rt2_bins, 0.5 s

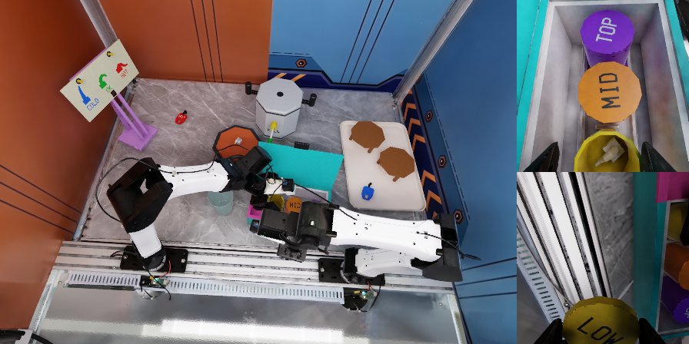R 47 -99 148, 11 6 -99, 97 -21 9, 58. L 202 -69 76, -7 -69 -72, -99 12 -2, 68. Camera -141 -9 913, 46 1 -89, 6 -100 2

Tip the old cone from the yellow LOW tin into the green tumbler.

0 128 128 128 128 128 128 103 127 129 127 129 129 128 63
